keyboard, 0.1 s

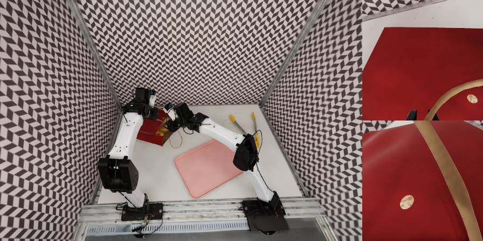R -74 696 533, -63 65 42, 64 13 76, 53. L -159 618 546, 7 77 63, 98 8 -20, 8. Camera 881, 0 78 62, 100 0 0

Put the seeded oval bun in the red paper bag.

R> a1 r1 z34 L> x1
